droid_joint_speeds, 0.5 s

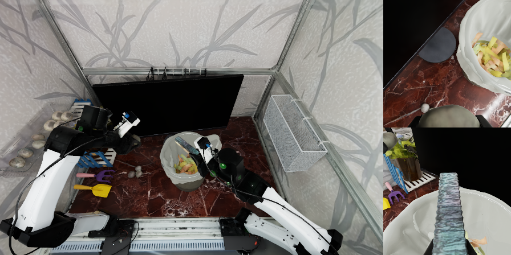R joints 47 47 54 -23 -1 0, 211 -78 340, 66 70 -28, 73 -68 0, 23. L joints -20 75 103 -79 16 18, 256 164 371, 48 -46 -75, -69 -72 0, 49. Camera -122 -65 894, 65 -1 -76, -1 -100 0

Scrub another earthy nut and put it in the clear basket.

[0.00, 0.00, 0.00, 0.00, 0.00, 0.00, 1.00, -0.84, 0.24, 0.08, 0.61, -0.38, -0.34, 0.92]
